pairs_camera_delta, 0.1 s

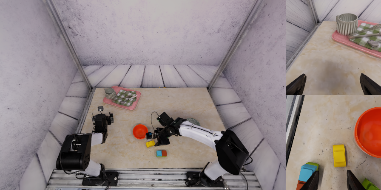R 81 300 801, -49 64 59, -20 -74 64, 42. L -293 150 922, -25 -39 89, 97 -14 22, 88. Camera 895, 0 -65 -76

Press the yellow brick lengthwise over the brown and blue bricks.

R: position x=-14 y=+2 z=+31 rotation rx=+0.4 ry=-7.3 rz=-0.4 grip=-1 | L: position x=+0 y=+0 z=+0
